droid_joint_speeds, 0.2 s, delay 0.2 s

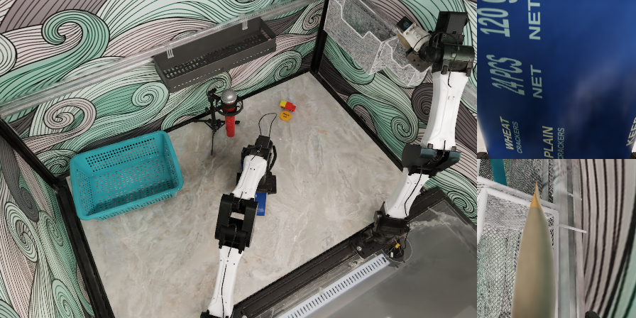R joints -38 103 143 -76 0 -51, 333 -561 445, 64 -49 -59, -1 -77 63, 32. L joints -45 138 118 -68 0 -13, 340 -26 35, 2 -2 -100, -52 -85 0, 90. Camera -146 305 1189, 46 -25 -85, -49 -87 -1

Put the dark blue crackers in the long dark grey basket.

[-0.01, -0.02, -0.03, 0.01, 0.00, 0.01, 0.75, 0.00, 0.00, 0.01, -0.01, 0.00, 0.00, 0.00]
